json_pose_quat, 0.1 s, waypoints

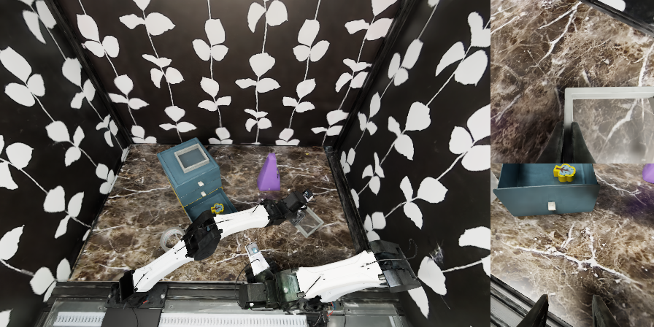R 88 -97 100, 64 32 -70, 45 -89 1, 44. L 323 -297 51, 45 -57 -69, -79 -62 -1, 8. Camera -124 -57 904, 64 -1 -77, 1 -100 2
{"right": {"position": [0.088, -0.097, 0.100], "rotation": [0.085, -0.896, -0.217, -0.377], "gripper": 0.044}, "left": {"position": [0.323, -0.297, 0.051], "rotation": [0.169, 0.826, -0.404, 0.354], "gripper": 0.008}}

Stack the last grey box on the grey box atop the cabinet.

{"right": {"position": [0.088, -0.097, 0.099], "rotation": [0.085, -0.896, -0.218, -0.377]}, "left": {"position": [0.326, -0.295, 0.051], "rotation": [0.169, 0.828, -0.399, 0.356], "gripper": 0.000}}
